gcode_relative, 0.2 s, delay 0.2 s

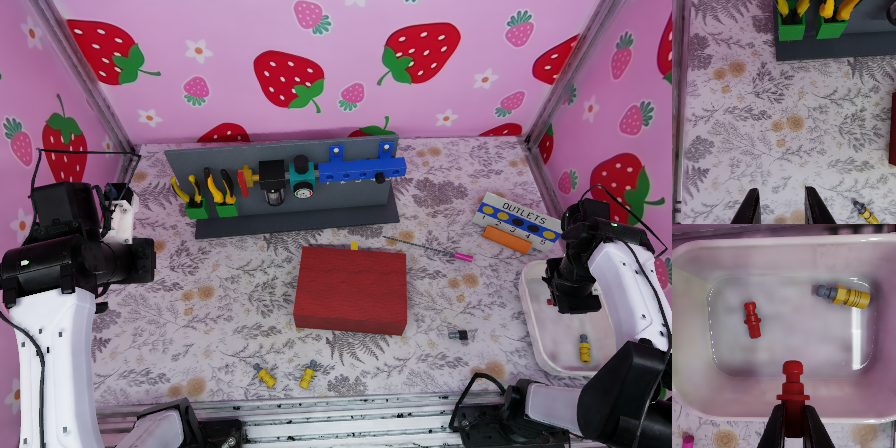R 198 -423 126, -1 -28 -96, -100 9 -2, 14. L 252 343 263, 50 0 -87, -1 -100 -1, 27. Camera -90 42 874, 55 -4 -84, -5 -100 1

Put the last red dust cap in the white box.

T1 G91 G1 X0.9 Y0.4 Z-1.1 A0.0 B-0.3 C0.2 S7.4
T2 G91 G1 X0.0 Y0.0 Z0.0 A0.0 B0.0 C0.0 S27.1
